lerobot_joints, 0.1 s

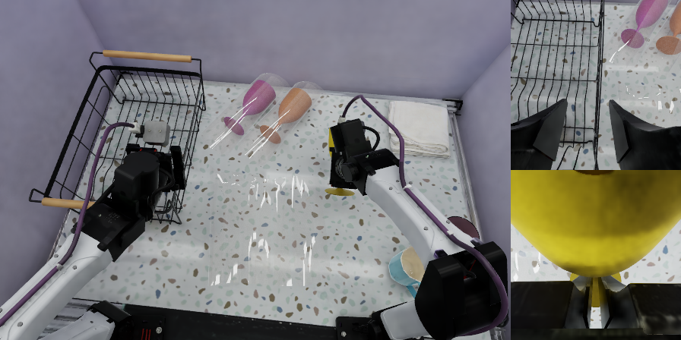R joints 16 93 70 -40 14 18, 356 -228 102, 48 -11 -87, -11 -99 7, 8. L joints -27 67 51 -12 -22 -11, 347 192 204, 89 -3 -45, -4 -100 -1, 55. Camera 5 -14 867, 44 1 -90, 1 -100 0
{"right_j1.pos": 16.4, "right_j2.pos": 93.4, "right_j3.pos": 69.7, "right_j4.pos": -39.9, "right_j5.pos": 14.3, "right_j6.pos": 18.3, "right_grip.pos": 10, "left_j1.pos": -27.1, "left_j2.pos": 67.3, "left_j3.pos": 50.8, "left_j4.pos": -12.2, "left_j5.pos": -22.1, "left_j6.pos": -11.3, "left_grip.pos": 64}

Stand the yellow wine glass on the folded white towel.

{"right_j1.pos": 12.4, "right_j2.pos": 90.0, "right_j3.pos": 66.4, "right_j4.pos": -26.6, "right_j5.pos": 15.5, "right_j6.pos": 12.7, "right_grip.pos": 0, "left_j1.pos": -27.1, "left_j2.pos": 67.3, "left_j3.pos": 50.8, "left_j4.pos": -12.2, "left_j5.pos": -22.1, "left_j6.pos": -11.3, "left_grip.pos": 65}
